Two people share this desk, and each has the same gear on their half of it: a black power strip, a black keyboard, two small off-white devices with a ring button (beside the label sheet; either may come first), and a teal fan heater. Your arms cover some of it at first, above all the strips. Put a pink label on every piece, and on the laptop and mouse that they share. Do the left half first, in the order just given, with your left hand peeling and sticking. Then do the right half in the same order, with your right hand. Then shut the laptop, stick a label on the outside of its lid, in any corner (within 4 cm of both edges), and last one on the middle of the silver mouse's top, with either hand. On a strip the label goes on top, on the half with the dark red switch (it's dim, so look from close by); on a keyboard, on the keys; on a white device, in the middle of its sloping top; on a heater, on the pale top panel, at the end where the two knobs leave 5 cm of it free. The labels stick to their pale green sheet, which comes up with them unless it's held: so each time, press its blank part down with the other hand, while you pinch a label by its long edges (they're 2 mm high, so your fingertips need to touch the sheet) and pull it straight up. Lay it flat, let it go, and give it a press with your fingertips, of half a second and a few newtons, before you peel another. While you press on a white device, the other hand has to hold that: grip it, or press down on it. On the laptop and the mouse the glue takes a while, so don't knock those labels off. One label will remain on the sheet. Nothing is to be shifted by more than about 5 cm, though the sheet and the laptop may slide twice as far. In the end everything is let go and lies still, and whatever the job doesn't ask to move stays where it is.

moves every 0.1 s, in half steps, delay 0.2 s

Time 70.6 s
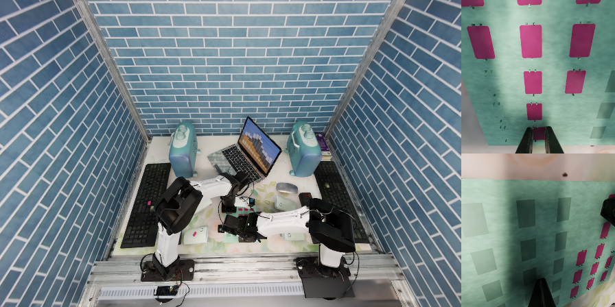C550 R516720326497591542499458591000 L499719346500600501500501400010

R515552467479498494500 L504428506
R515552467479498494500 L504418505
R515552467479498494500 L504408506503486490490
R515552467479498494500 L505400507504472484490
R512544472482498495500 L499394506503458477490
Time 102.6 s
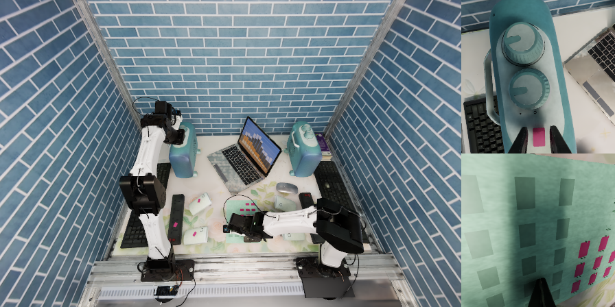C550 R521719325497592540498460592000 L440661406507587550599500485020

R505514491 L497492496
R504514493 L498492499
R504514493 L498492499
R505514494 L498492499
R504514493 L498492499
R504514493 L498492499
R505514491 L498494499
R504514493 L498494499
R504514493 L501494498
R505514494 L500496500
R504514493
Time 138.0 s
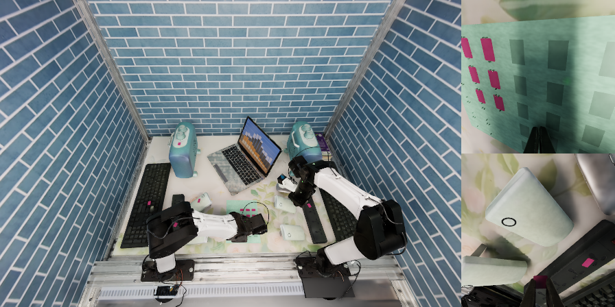C550 R574696342501600496576502565011 L510719326503590543501543410000

R588492513512534499490 L497514492493500501500
R588494521513534497490 L497514492493500501500
R586496526513532497490 L497514492493500501500
R584500530513532497490 L498514490493500501500
R585502532511532497490 L498514490493500501500
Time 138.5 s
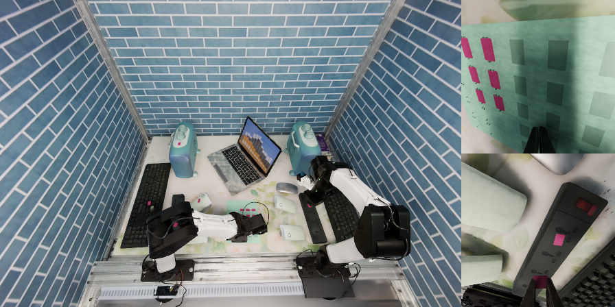C550 R593698344500600495591503542011 L510719326503590543501543410000

R587498536513534496490 L497514492493500501500
R588494539514534494490 L497514492493500501500
R590490544517534493490 L497514492493500501500
R591488547515534492490 L497514492493500501500
R594490544515536492490 L497514492493500501500
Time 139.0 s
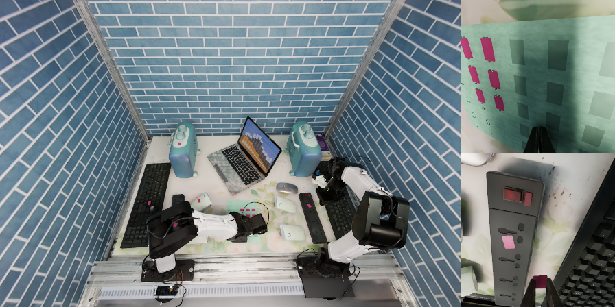C550 R608704347498600493598504520011 L510719326503590543501543410000

R589492541514536491490 L497514492493500501500
R581492535514534491490 L497514492493500501500
R569486533514528491490 L497514492493500501500
R560486528514524491490 L497514492493500501500
R552484526512522490490 L498514490493500501500
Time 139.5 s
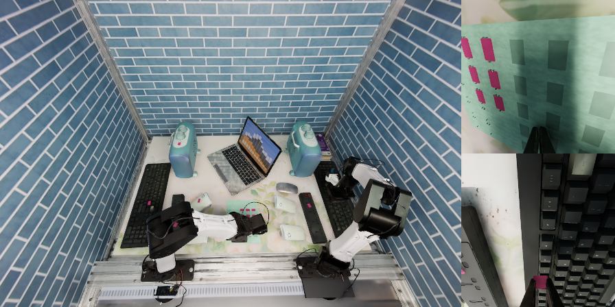C550 R620708352497600493600504503011 L510719326503590543501543410000

R547484522512520490490 L498514490493500501500
R543482522512518490490 L497514492493500501500
R540478518512516490490 L497514492493500501500
R536480518512514490490 L497514492493500501500
R534482517512514490490 L497514492493500501500
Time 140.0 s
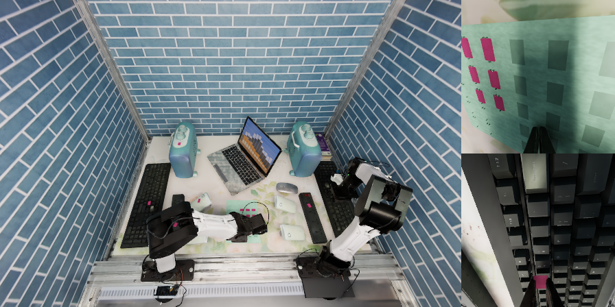C550 R626711354496600494600503493011 L510719326503590543501543410000

R532486516512516490490 L497514492493500501500
R531486514510516489490 L497514492493500501500
R528484512509512491490 L497514492493500501500
R525480508509510491490 L497514492493500501500
R523478507509508491490 L497514492493500501500
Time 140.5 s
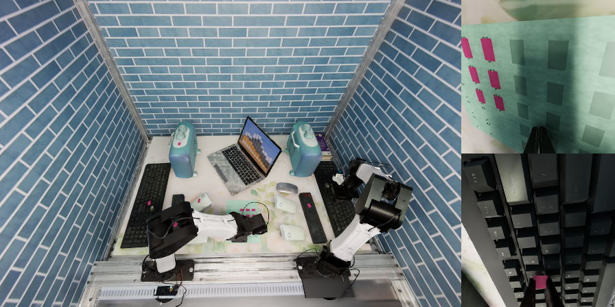C550 R628713355497600496599503488011 L510719326503590543501543410000

R523476507509508491490 L498514490493500501500
R522476505508508493490 L498514490493500501500
R521476504506508492490 L497514492493500501500
R520476506506506492490 L497514492493500501500
R514476507506504492490 L497514492493500501500
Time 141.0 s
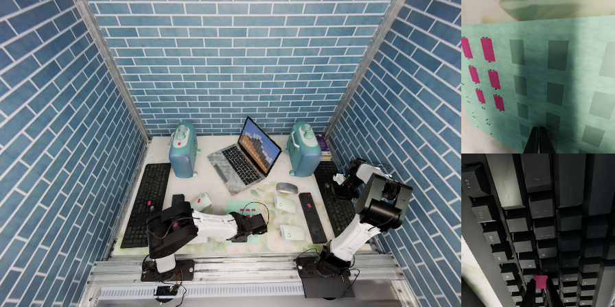C550 R629713356497600496599502487011 L510719326503590543501543410000

R512478508506502492490 L497514492493500501500
R510482507505502494490 L497514492493500501500
R507490504 L497514492493500501500
R504498500 L498514490493500501500
L497514492493500501500
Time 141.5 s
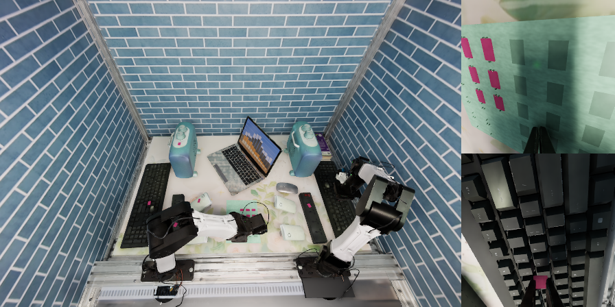C550 R630710356500600499599500484011 L510719326503590543501543410000

L497514492493500501500
L497514492493500501500
L497514492493500501500
R497512496 L497514492493500501500
R496522491 L497514492493500501500
R495530488 L497514492493500501500
R494534486 L497514492493500501500
R496530491 L498514490493500501500
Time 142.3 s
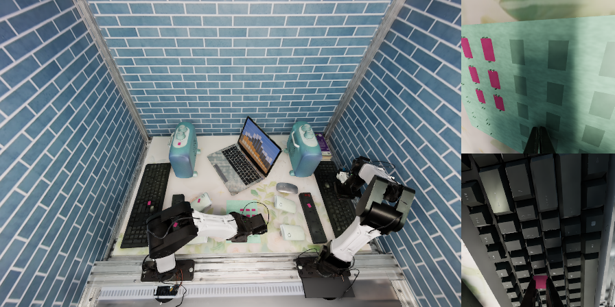C550 R631711357501600500599499484011 L510719326503590543501543410000

R496526494 L498514490493500501500
R496524491 L497514492493500501500
R493524487494498504490 L497514492493500501500
R491520486494498504490 L497514492493500501500
R492520485494498504490 L497514492493500501500
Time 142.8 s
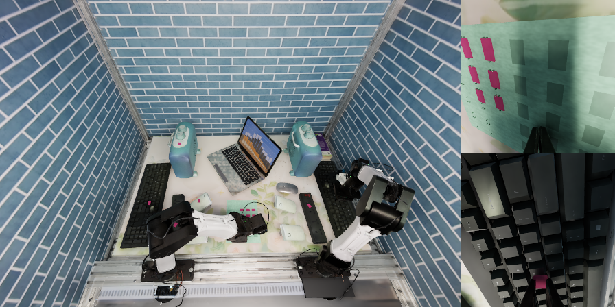C550 R631713357502600502599498484011 L510719326503590543501543410000

R492518485494498504490 L497514492493500501500
R490516484493498505490 L497514492493500501500
R493512487494500504514 L497514492493500501500
R492510489494498504510 L497514492493500501500
R492510489494498504508 L497514492493500501500
R492512489494498504500 L497514492493500501500
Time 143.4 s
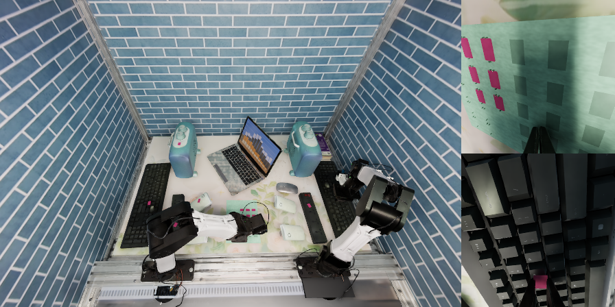C550 R631713357502600502599498484021 L510719326503590543501543410000

R492510489494498504500 L498514490493500501500
R492510489494498504500 L498514490493500501500
R494510490494498504500 L497514492493500501500
R496498494 L497514492493500501500
R498484499 L497514492493500501500
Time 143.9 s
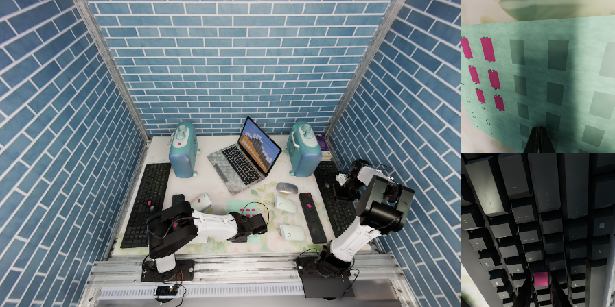C550 R631714356501600501599499484020 L510719326503590543501543410000

R500482500 L497514492493500501500
R504484506 L497514492493500501500
R504488509 L497514492493500501500
R503490508 L497514492493500501500
R504490509 L497514492493500501500
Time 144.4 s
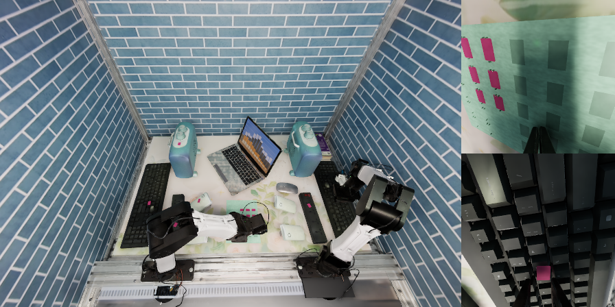C550 R630713355500600498599500484020 L510719326503590543501543410000

R506490510 L498514490493500501500
R506492510 L498514490493500501500
R504494506 L497514492493500501500
L497514492493500501500
L497514492493500501500
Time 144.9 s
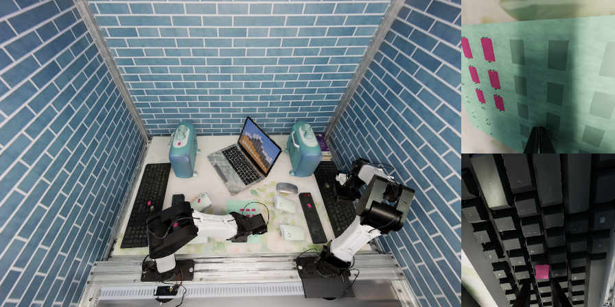C550 R631712356500600499599500485020 L510719326503590543501543410000

L497514492493500501500
L497514492493500501500
L497514492493500501500
R502500505500500500479 L497514492493500501500
R503500511500502500479 L497514492493500501500
R503506511500502500493 L497514492493500501500
R502514505 L498514490493500501500
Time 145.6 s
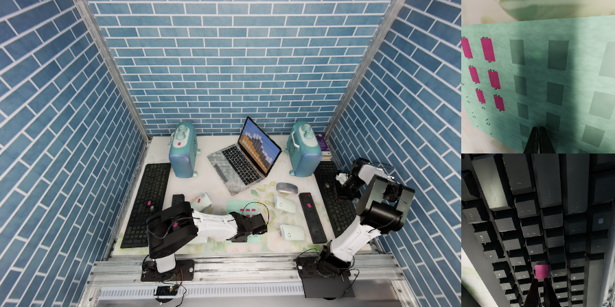C550 R631711356500600499599500485000 L510719326503590543501543410000

R498520499 L498514490493500501500
R497524496 L497514492493500501500
R496526494 L497514492493500501500
R494530490 L497514492493500501500
R494530490 L497514492493500501500
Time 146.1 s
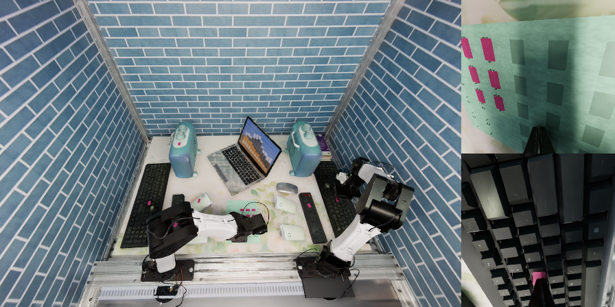C550 R631713357501600500599499485000 L510719326503590543501543410000

R494528490 L497514492493500501500
R493528487 L497514492493500501500
R493528487 L497514492493500501500
R493528487 L497514492493500501500
R493528487 L498514490493500501500
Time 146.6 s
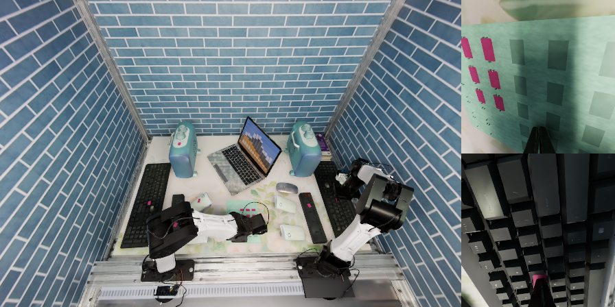C550 R631713357501600500599499485000 L510719326503590543501543410000

R493528487 L498514490493500501500
R493528487 L497514492493500501500
R493528487 L497514492493500501500
R493528487 L497514492493500501500
R493528487 L497514492493500501500
R493528487 L497514492493500501500
R493528487 L497514492493500501500
R493528487 L497514492493500501500
R493528487 L497514492493500501500
R496512494499500502500 L497514492493500501500
R499494502500500500500 L498514490493500501500
R499486502 L498514490493500501500
R501478503 L497514492493500501500
R501464503 L497514492493500501500
R500454500 L497514492493500501500
R484446492501490498500 L497514492493500501500
R469440486501482498500 L497514492493500501500
R445442476503472499500 L497514492493500501500
